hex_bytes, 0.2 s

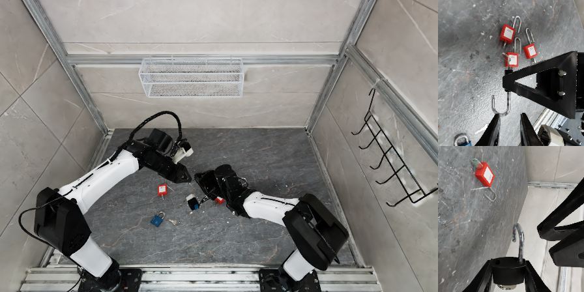R -79 725 444, -70 43 57, -33 -91 27, 32. L -123 689 425, 58 81 6, 69 -45 -56, 24. Camera 880, 0 76 65, 100 0 0

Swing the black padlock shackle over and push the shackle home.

81380B7FE7E2816803FFF7F98017F77FB7F97F6BD0
